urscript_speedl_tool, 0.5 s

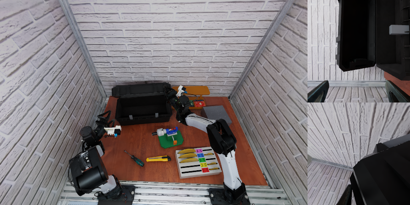R 67 612 656, -50 -20 84, 1 97 24, 24. L -280 679 472, 40 1 92, 1 100 -1, 88. Camera 894, -1 76 65, 100 2 0

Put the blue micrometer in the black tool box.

speedl(in_tool([0.001, 0.001, 0.001, 0.01, 0.00, 0.00]), a=5) # right
rq_move(187) # right
speedl(in_tool([0.000, 0.001, 0.000, 0.00, 0.00, 0.00]), a=5) # left
rq_move(1) # left
